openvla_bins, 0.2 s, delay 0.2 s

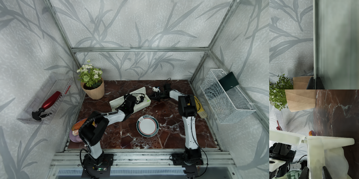R 138 73 1012, -99 13 8, 14 62 77, 19. L -48 44 918, -7 -55 83, 16 82 55, 2. Camera 898, 0 -63 -77

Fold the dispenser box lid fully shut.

129 128 128 128 129 127 50 129 132 127 137 124 131 0
